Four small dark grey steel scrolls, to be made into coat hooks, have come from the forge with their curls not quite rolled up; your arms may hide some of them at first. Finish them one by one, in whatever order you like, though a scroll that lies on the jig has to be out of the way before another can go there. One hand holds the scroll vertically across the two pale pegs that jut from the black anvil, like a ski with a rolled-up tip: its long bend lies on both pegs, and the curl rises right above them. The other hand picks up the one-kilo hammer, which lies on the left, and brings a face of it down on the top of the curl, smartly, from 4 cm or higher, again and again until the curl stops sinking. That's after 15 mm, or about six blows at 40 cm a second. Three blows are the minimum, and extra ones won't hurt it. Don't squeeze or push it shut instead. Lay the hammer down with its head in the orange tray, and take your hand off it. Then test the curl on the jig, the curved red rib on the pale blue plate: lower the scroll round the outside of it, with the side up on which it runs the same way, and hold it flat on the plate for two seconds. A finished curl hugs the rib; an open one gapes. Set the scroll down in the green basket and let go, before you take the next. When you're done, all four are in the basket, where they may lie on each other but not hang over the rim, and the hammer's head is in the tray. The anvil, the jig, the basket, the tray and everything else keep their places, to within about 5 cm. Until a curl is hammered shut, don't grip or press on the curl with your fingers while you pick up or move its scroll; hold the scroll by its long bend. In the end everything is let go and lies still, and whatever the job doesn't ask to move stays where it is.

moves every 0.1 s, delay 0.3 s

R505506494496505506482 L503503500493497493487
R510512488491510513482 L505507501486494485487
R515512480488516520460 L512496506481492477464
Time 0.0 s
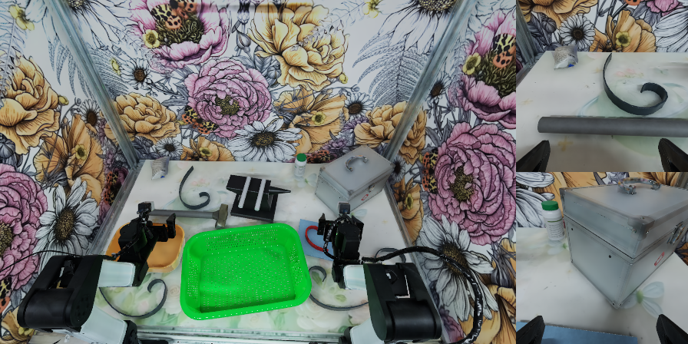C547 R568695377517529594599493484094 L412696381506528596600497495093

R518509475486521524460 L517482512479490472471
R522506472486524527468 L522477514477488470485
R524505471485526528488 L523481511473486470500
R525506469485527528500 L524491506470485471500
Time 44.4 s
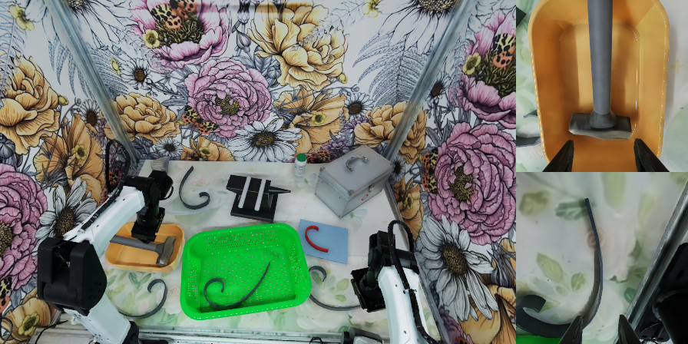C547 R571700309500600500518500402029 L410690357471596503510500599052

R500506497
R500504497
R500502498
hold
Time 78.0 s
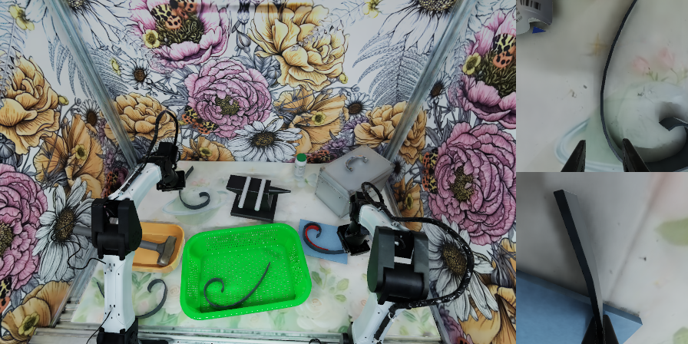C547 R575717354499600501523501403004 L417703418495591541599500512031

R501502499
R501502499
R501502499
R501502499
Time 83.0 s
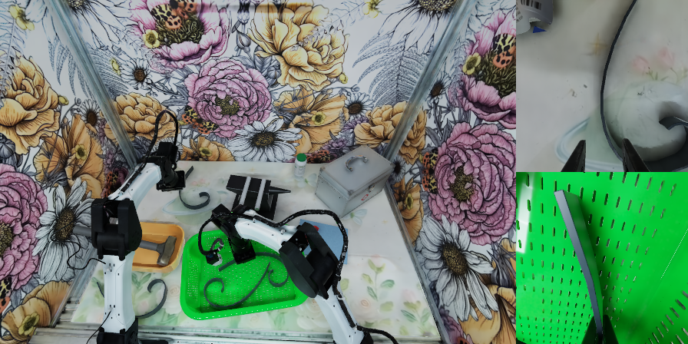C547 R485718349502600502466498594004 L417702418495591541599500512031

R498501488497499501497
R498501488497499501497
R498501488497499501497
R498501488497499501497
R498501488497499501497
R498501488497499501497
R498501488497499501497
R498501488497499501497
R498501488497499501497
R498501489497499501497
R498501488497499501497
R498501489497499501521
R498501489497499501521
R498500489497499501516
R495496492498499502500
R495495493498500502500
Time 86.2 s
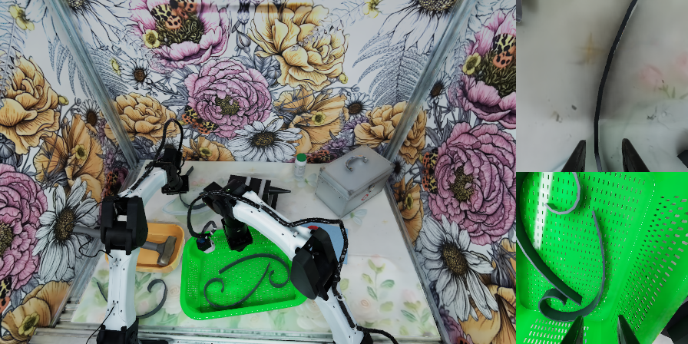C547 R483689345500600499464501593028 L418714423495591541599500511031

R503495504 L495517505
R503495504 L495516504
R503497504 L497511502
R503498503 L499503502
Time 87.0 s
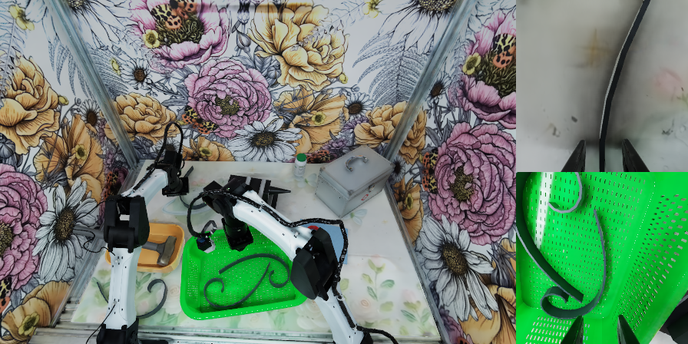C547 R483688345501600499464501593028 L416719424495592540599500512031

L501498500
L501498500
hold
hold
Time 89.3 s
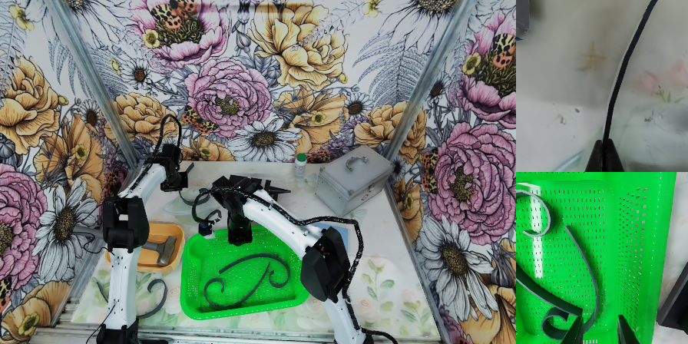C547 R481686351482598506498494600028 L418709424500592539599495512004

R483476521497532533500 L539426459513497457497
R483474520496530535500 L543433455510499456497
R484471520495529536500 L545436451508501455497
R484468520495527537500 L548438448505503455497
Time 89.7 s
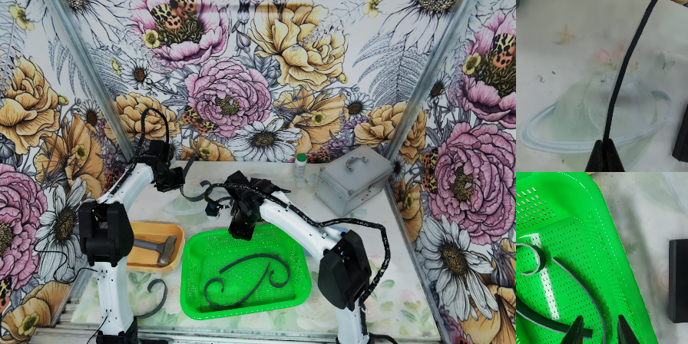C547 R480683355462592514532499595028 L427691409526586544592465516004

R485466520494526538500 L548438445503505455497
R486465518493524539500 L549438443501508456497
R486463518492522540500 L550439441500510457497
R488461517491520541500 L551442438498513459497
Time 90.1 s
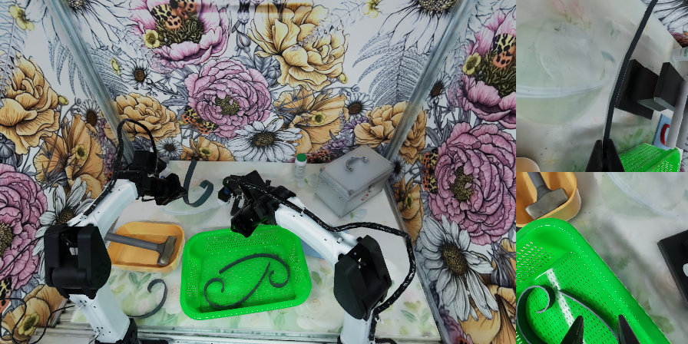C547 R479680359444580522556518581028 L438680389555572543572434519004

R489458515491518541500 L551445436496515460497
R491457512490515542500 L551450437495517463497
R493454509490513543500 L548455438495518466497
R495453507490510543500 L539463449497517473497
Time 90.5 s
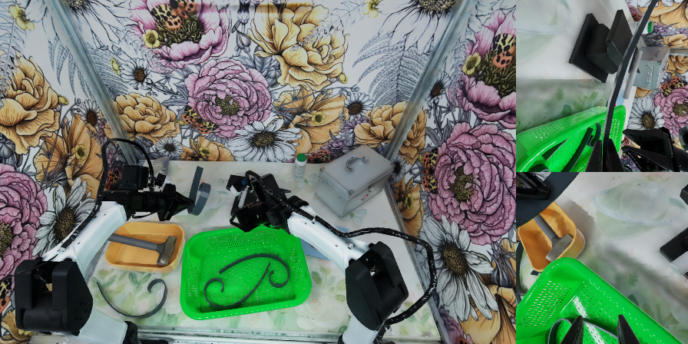C547 R479676363428563529564546561028 L450669370578551535546414523004

R497452504490508544500 L531470458499515479497
R499451500489504544500 L518477476502510487497
R501450496489501544500 L509484487504506492497
R503450490489497543500 L504486495505504494497
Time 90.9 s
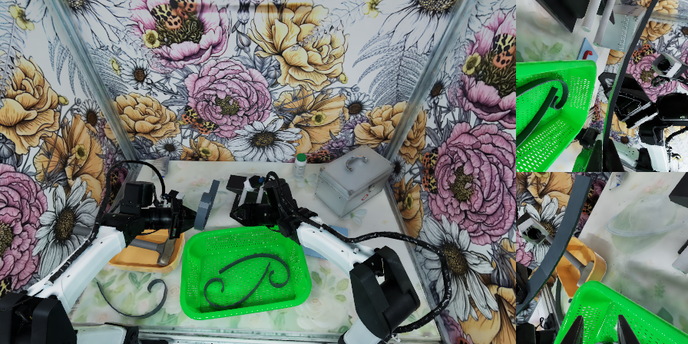C547 R479672365415540534552575541028 L462663352592534520527408528004

R505451485490495543500 L503487496505504495497
R507461480489491540500 L503486496505504495497
R508471478488489537500 L503486496506504495497
R505484481488489530500 L503487496505504495497
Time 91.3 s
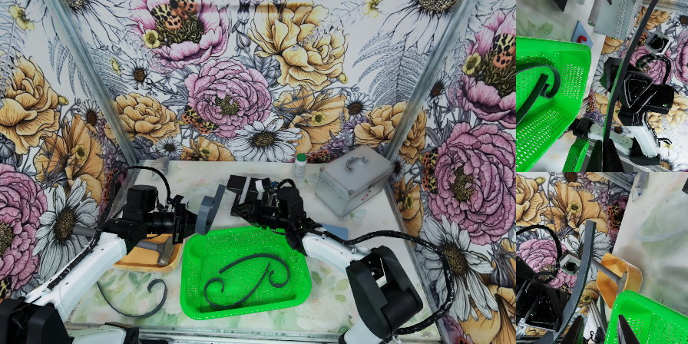C547 R480665364407513534522595524028 L463663350593532518525408530004

R501491483489490525500 L503487496505504495497
R496494488494493517500 L503489496505504496497
R493498491498496510500 L502490496504504497497
R496495492501498506500 L502490496504503497497
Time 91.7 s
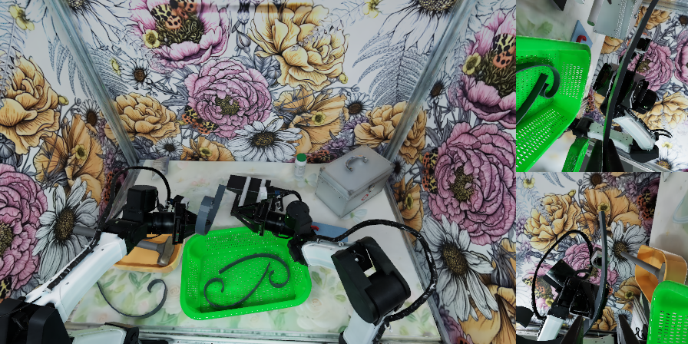C547 R480665361404492527493600505028 L464663350593531518525408530004

R497493492504498505500 L502490496504503497497
R499492493505499504500 L502490496504503497497
R500493494505499504500 L502491497504503497497
R500493494505500503500 L501493498504502498497
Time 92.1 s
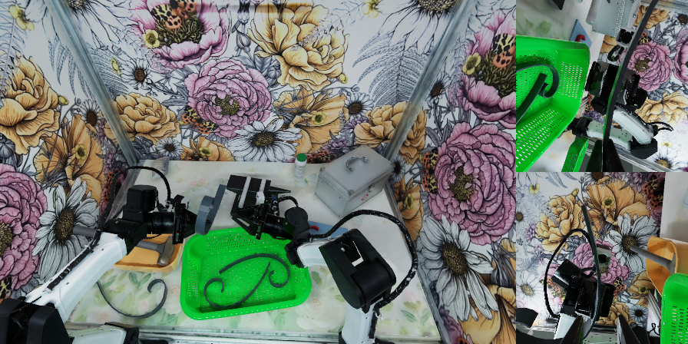C547 R479666360404488525487599499028 L464662350594530517525408530004

R500493494505500503500 L501495499503502498497
R501494495504500503500 L500498500
R501496497503500502500
R502498498
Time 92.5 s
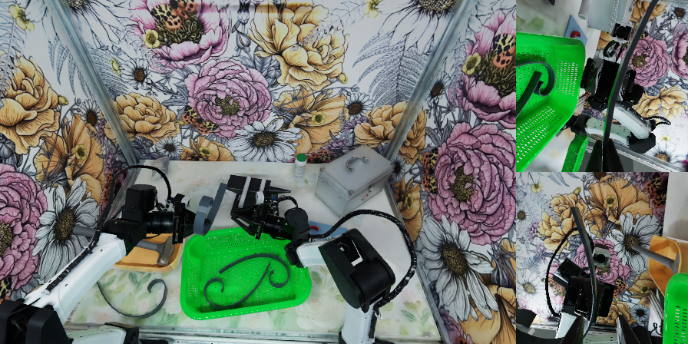C547 R478665360404486524486599500028 L464660349595527516523406526004

R501501500 L499502501
R501502500 L499502501
L499502501
L499502501
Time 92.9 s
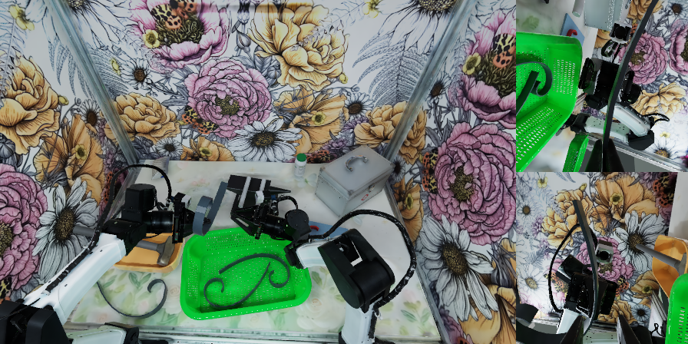C547 R479664359404484523484599504028 L464659349595526515522406525004

L499502501
L499502501
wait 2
R493499505500502499500
R486498508500503498500
R476494510501503498500
R468489512503502498500
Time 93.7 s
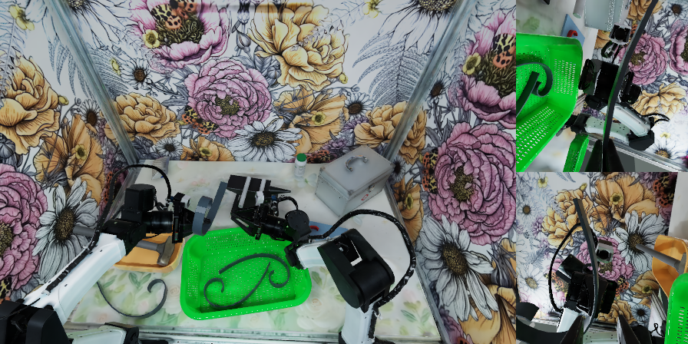C547 R479664359404484524484599503028 L464660349595526515522406525004

R468488511504501499500
R471490510503501499500
R478494507
R483494505502500499500
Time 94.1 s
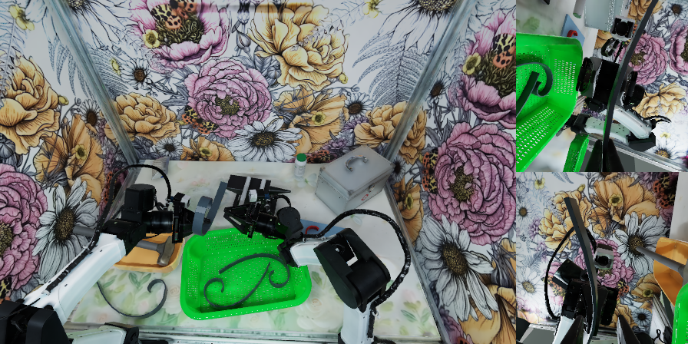C547 R470662361404484524485599504028 L464660349595526515522406525004

R490494503
R494494503
R496495503
R496495502
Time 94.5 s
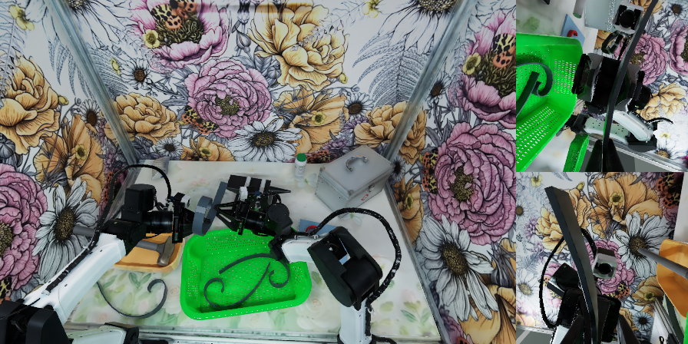C547 R465662362404485524485599503028 L464660349595526515522406525004

R496494502
R497495502
R498497501
hold
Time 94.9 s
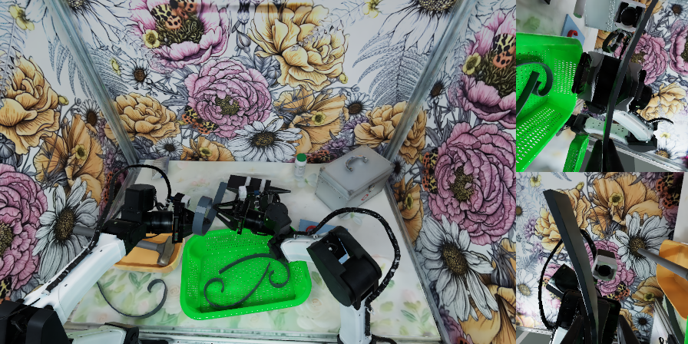C547 R465661362404485524486599504028 L464660349595527515522406525004

hold
hold
hold
hold
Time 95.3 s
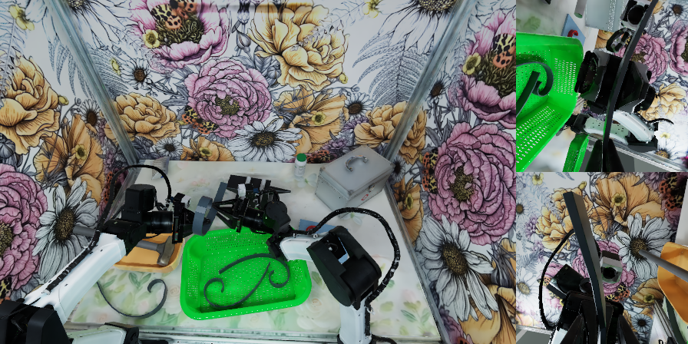C547 R464661363404485524486599506028 L464660349595527515522406525004

hold
R500499499500499500472
R500499499500499500472
R500499499500499500489
hold
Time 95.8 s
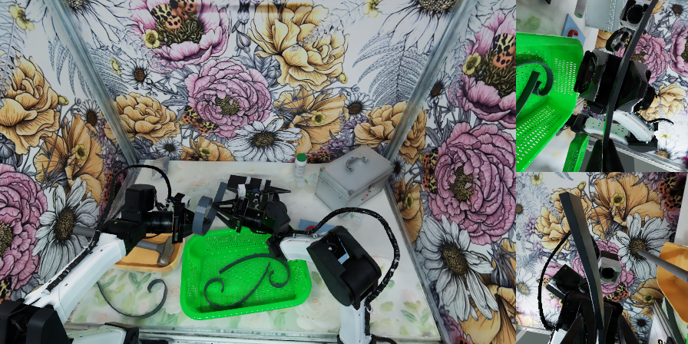C547 R464661363404485524486599506011 L464660349595527515522406525004

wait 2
R501491499502500503497 L500500500499499500537
R502483499504501505497 L500500500499499500537
R502483499504501505497 L494500495500501501525
R502481499504501505497 L487501490500502502500
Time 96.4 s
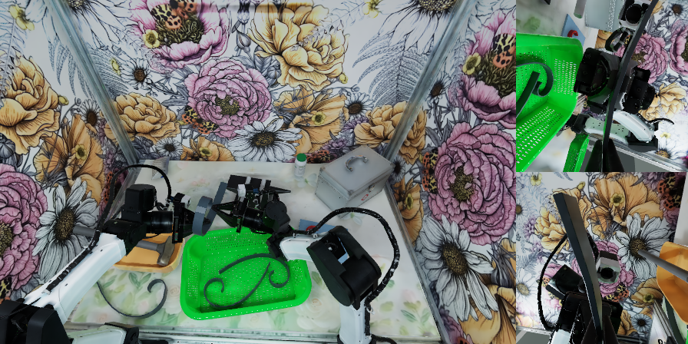C547 R464661363404485524486599505004 L464660349595527515522406525015

R503481499504501505497 L475502492495498506500
R503481499504501505497 L467500494491494509500
R510480508506511505497 L465501499483488515513
R517479516508520504497 L466509501475483519512
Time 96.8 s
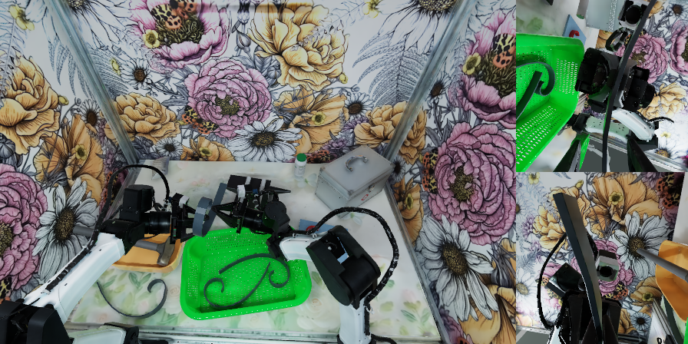C547 R464662363404486523487599505004 L460661349595528516523406526039

R530479521510531503497 L469520503469479523507
R540478521510538501497 L469528504466477526500
R547478520510542499497 L467531502466475528500
R550477521511543497497 L464530501467474529500
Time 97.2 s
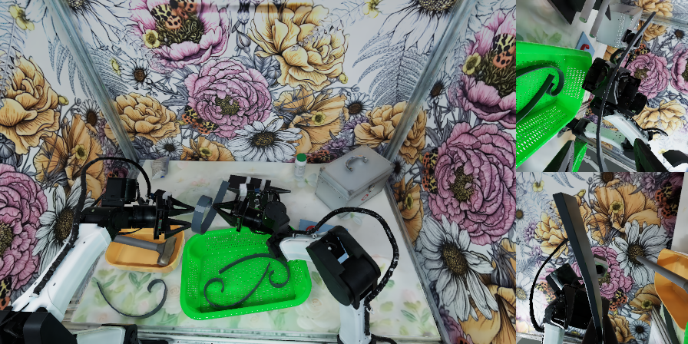C547 R466662366407485534488599509004 L451656352587542525530413540051

R552482522509544494497 L462531498469474529500
R554488522507544492497 L460531496470474530500
R554491521506543490497 L459533494471474531500
R555492519505542488497 L457532493473474533500
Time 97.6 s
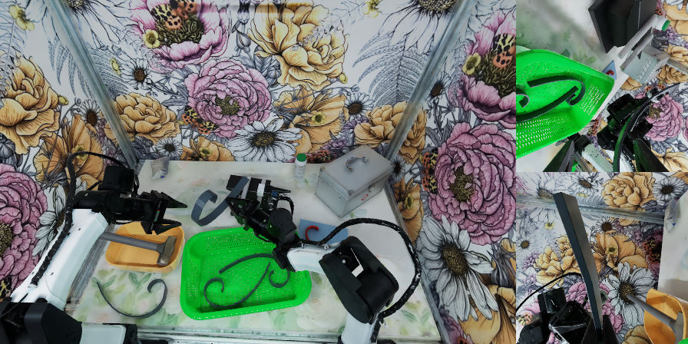C547 R478659371425486565500598520004 L442661356568568530536435567051

R555492518504541487497 L455532491475474534500
R556491516503541486497 L452531490477475535500
R554490514502540485497 L450530490480475537500
R553488514502539484497 L449529490482476538500
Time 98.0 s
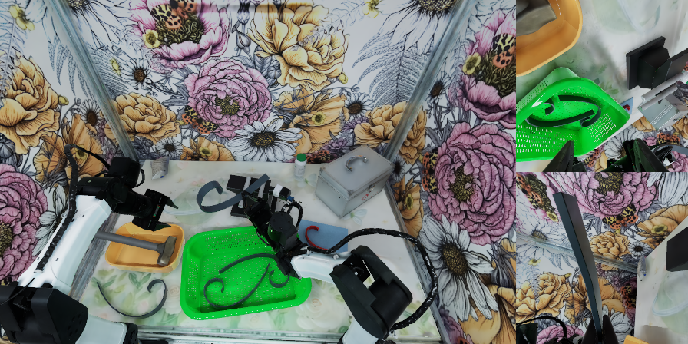C547 R490660377454493588522596520004 L433667358540588526533460585051

R550482514502538485497 L449528492485477539500
R548476514503537486497 L449527494488478539500
R541477514503533489497 L455529495490482535500
R534485513502529491497 L462533495491485532500
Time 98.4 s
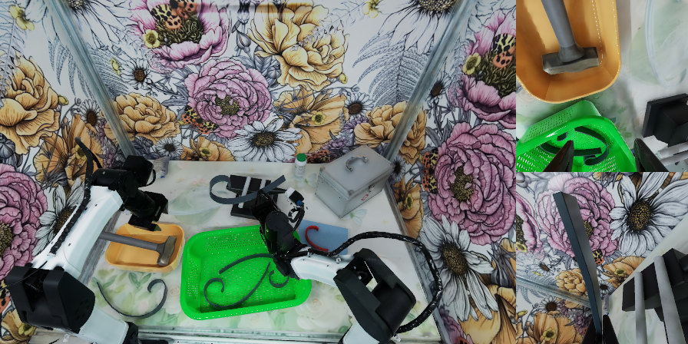C547 R503663382487501599547588505004 L422675360508598518523481595051

R524501511502521494497 L472534490491490524500
R516511508502515497497 L480533488491495518500
R510518505501508500497 L485521486491498512500
R506517502502504502497 L488511485492499509500
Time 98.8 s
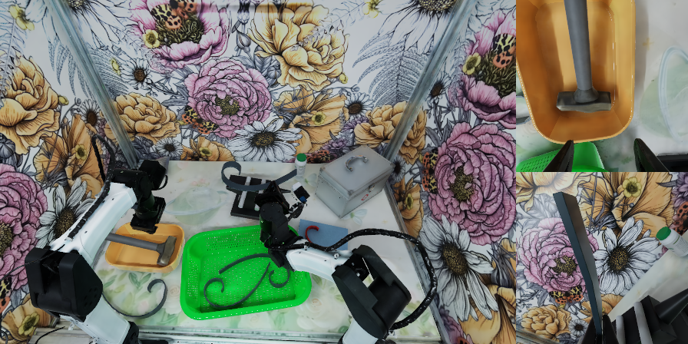C547 R512660386514500599559581491004 L414685361481597511512491599051

R506505500504502504497 L490506486492500508500
R506497498505502505497 L490506486492500508500
R507492498505502505497 L490505486492500508500
R507491498505502506497 L490505486492500508500
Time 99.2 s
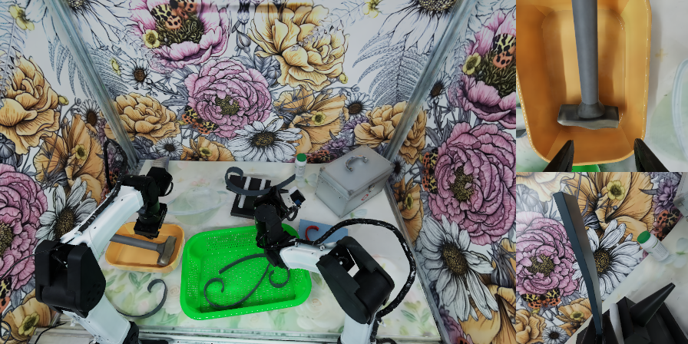C547 R512669388519504598563576485004 L413689360478597509511493599051

R508492498504502506497 L490505486492500508500
R507492498504502505497 L490505485492500508500
R506493498504502505497 L491505486493500507500
R504493498503501504497 L493503488494499505500
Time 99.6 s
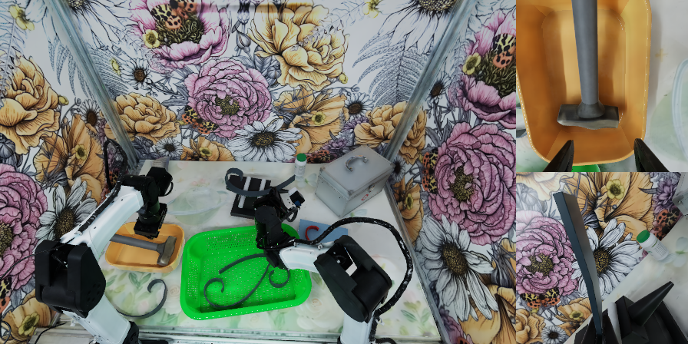C547 R512669388519503598563576486004 L413689360477597509511494599051

R503493498503501504497 L495501492496499503500
R502495499502500503497 L497500496
R501496499
R501497499
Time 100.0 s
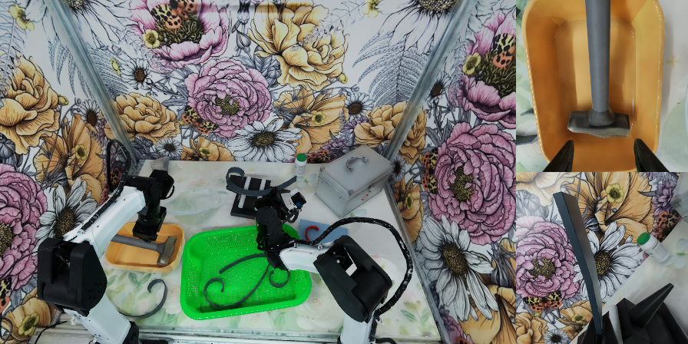C547 R513669388520501598561578487004 L410690357471596503511500599051

R500497500
R500497500
R500497500
R500497500
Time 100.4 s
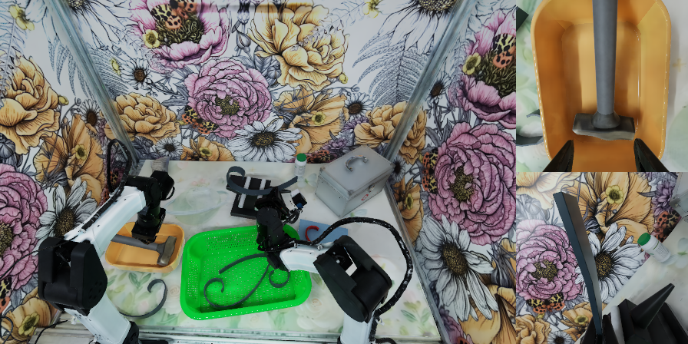C547 R513669387520500598560579488004 L410690356470595502511501599051

hold
hold
hold
hold
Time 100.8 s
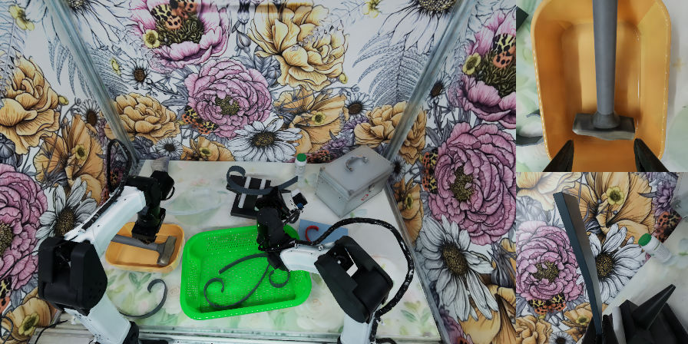C547 R514667387520500598559580488004 L410690356470595502511501599051

R500502501501500501497 L500507508504501499500
R500503501503500502497 L498514515507502499500
R501511501503500502497 L495527516508502500500
R501521502503500502497 L490536515507502500500
R500530503500500500497 L487539512506501501500
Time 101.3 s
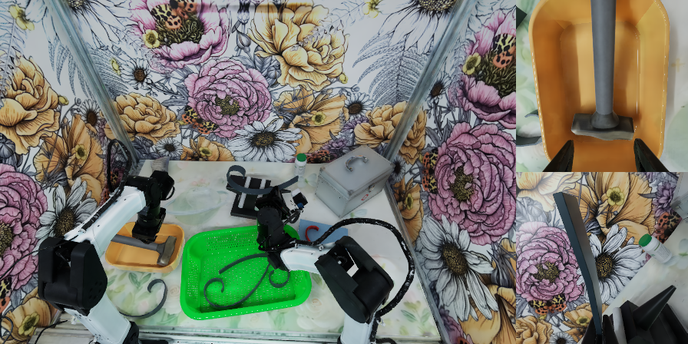C547 R514667387520499598559580489004 L410692358471596504511499599051

R499536503498500498497 L485538510505501501500
R499531502497500497497 L487532508503501501500
R499524501498500498497 L488528506
R499518501498500498497 L490521503500501501500
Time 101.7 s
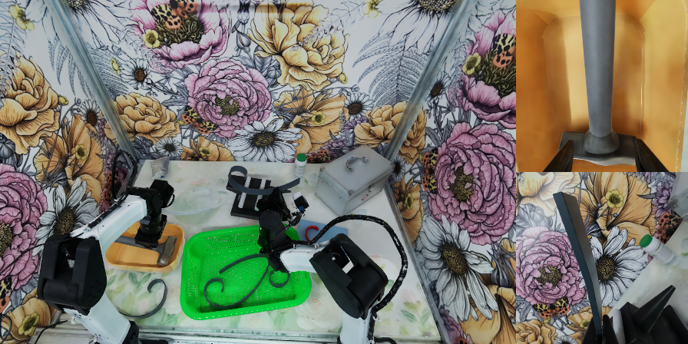C547 R515671387521497598557582490004 L407704358471596506511497599051

R499516501498500498497 L492516498499500501500
R499515501497500498497 L494510499
R499516501497500497497 L495506499
R499516501497500497497 L496504500
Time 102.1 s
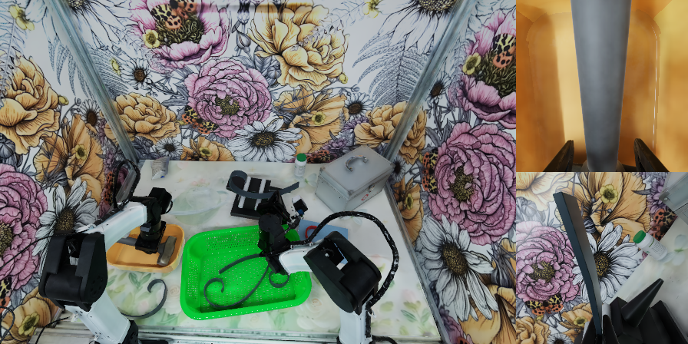C547 R515674387521497598557581490004 L405711358471596505511498599051

R498516501497500497497 L496504500
R498516501497500497497 L496504499
R499514501498500498497 L496504499
R499509500 L497503499
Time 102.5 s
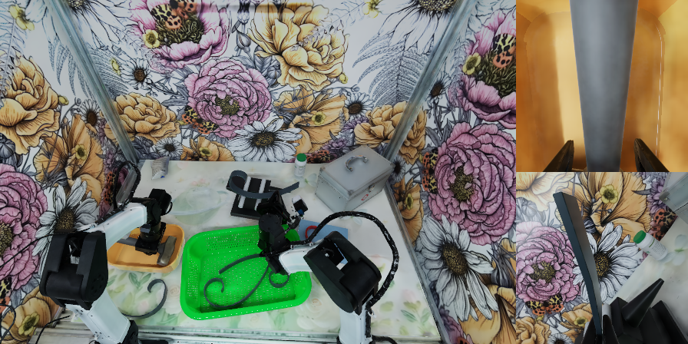C547 R515674387521498598557581490004 L405712358471596505511498599051

R500503500 L498501500
R500502500
R500502500
R500502500
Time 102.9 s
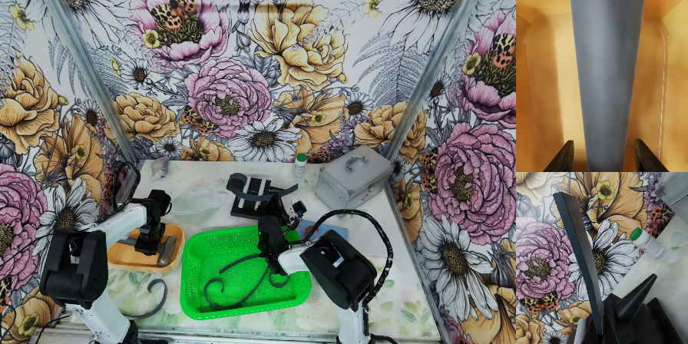C547 R514677388521499598558581489004 L404712358471595505511499599051

R500502500
R500502500
R500502500
R500502500
R500502500
hold
L500500499500500500460
L500500499500500500460
L500500499500500500466
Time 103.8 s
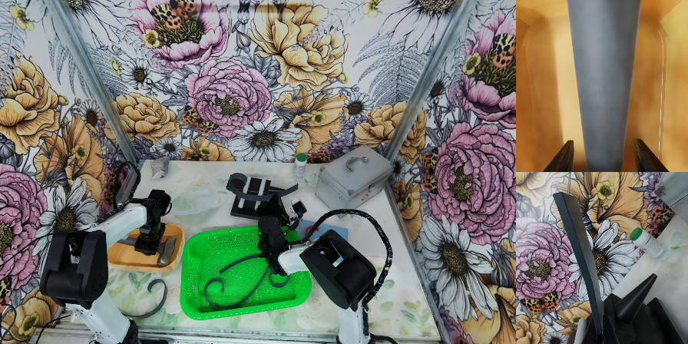C547 R514677388521498598558581489004 L404712358470595505511499599051

L500500500500500500474
L500500500500500500474
L500500500500500500474
L497486504503500502490
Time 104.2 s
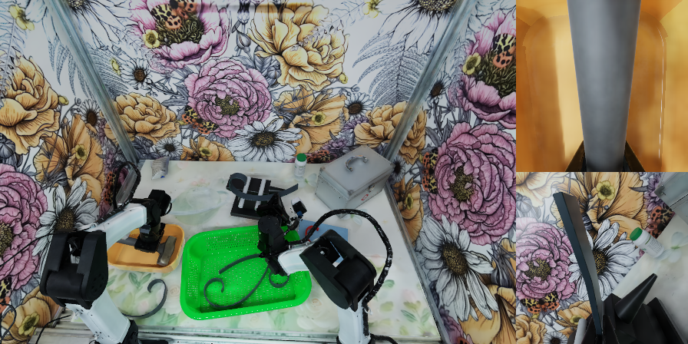C547 R514677388521498598558581489004 L404712358470595505511499599026

L494473508506500504490
L494460505505500504490
L493447502504500504490
L494427502504500504490
L494411506507499503490
L499402513514500502490
L502401515518500500490
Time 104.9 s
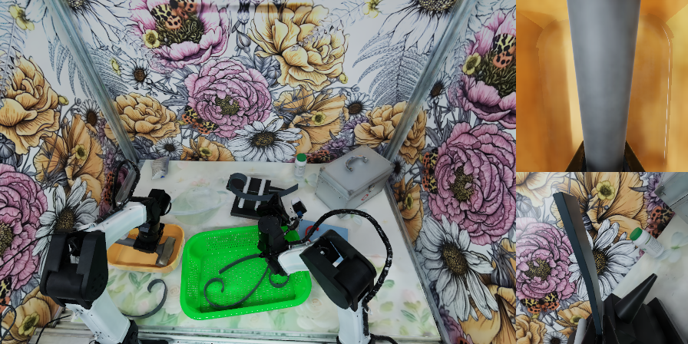C547 R514677388521498598558581489004 L404708356470595499511504599026

L513409525526501498490
L523416536532502495490
L534422546539504491490
L542420554544505488490
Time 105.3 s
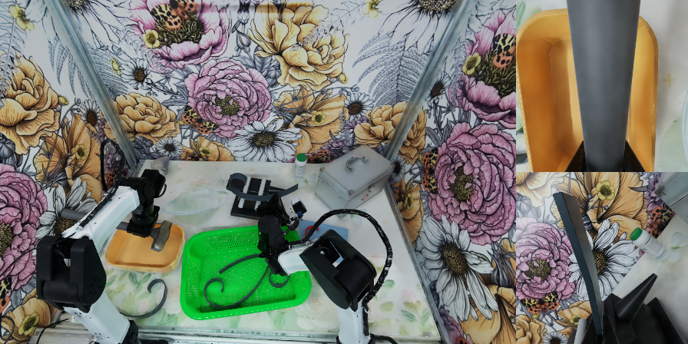C547 R514677388521498598558581489004 L404687362470595508511495599026

L545414557548506486490
L547404561552506484490
L548394562555507482490
L550385562557507480490
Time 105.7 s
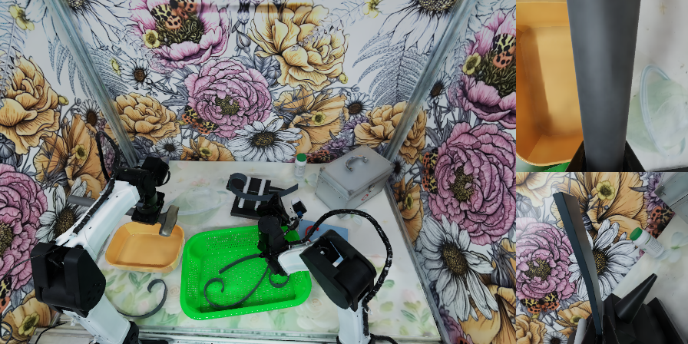C547 R514677388521498598558581489004 L415680370478594527516476596026

L551376560558508478490
L553366559560508476490
L552361554560509475490
L551355550560509474490
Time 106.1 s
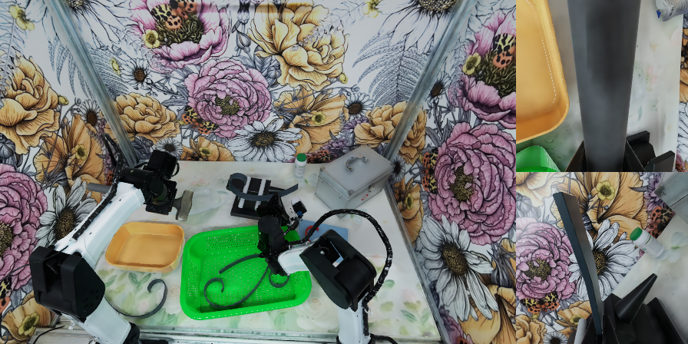C547 R514677388521498598558581489004 L427673381490587548519454587026

L543363540554508477490
L535372532548506479490
L525379526543504482490
L518383522540502483490
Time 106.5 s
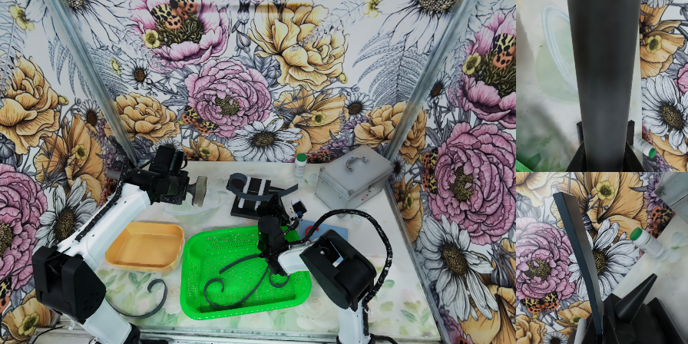C547 R514677388521498598558581489004 L439665390504576565519436575026

L515384522540502483490
L514384522540501484490
L514384522540501484490
L514384522540501484490
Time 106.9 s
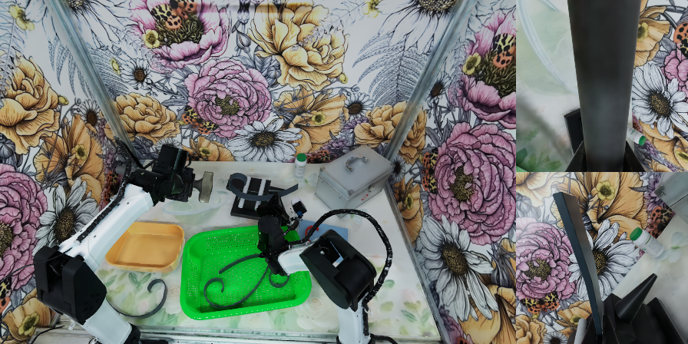C547 R514677388521498598558581489004 L443664390507574566519434572026

L512387522539501484490
L511394520537501485490
L510409518533501487490
L509430518527501490490
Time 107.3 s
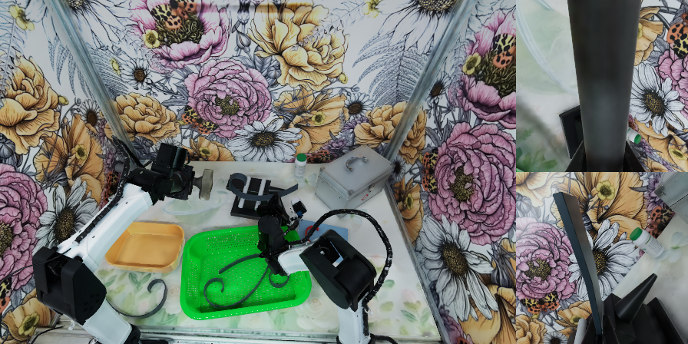C547 R514677388521498598558581489004 L443658392509570571517429568026

L509455519520501492490
L509475519514501495490
L508486518510501496490
L507488517509501497490
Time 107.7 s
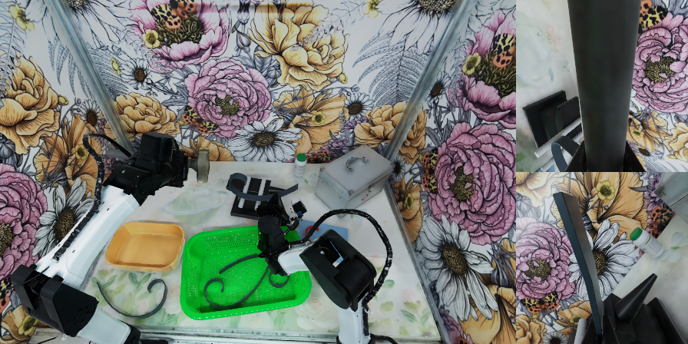C547 R514677388521498598558581489004 L444639392515554583510416553026

L506489516509500497490
L505491515508500497490
L504493513506500498490
L503496510505500499490
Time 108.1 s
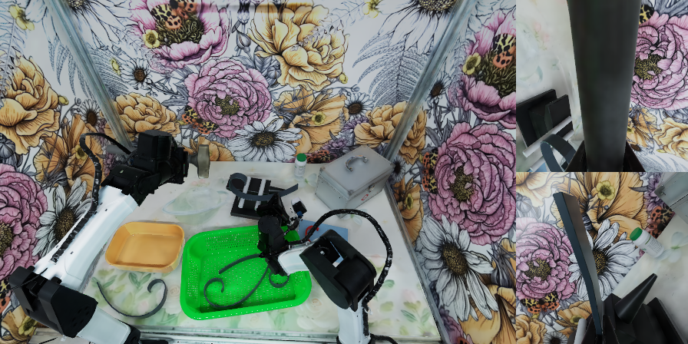C547 R514677388521498598558581489004 L445637393516551584509414550026

L502497507503500499490
L501495505504500499490
L501493504504500499490
L501491503504500499490
